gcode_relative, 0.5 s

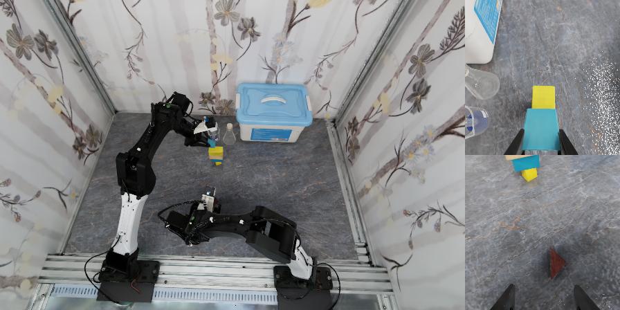R 234 43 72, 76 -13 -64, -22 -97 -7, 50. L 474 64 156, -1 -70 -72, -100 0 1, 29. Camera -112 -39 974, 54 0 -84, 3 -100 2

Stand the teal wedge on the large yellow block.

T1 G91 G1 X-0.3 Y-0.3 Z-0.1 A0.1 B0.0 C0.3 S51.0
T2 G91 G1 X0.0 Y0.0 Z0.0 A0.0 B0.0 C0.0 S18.3
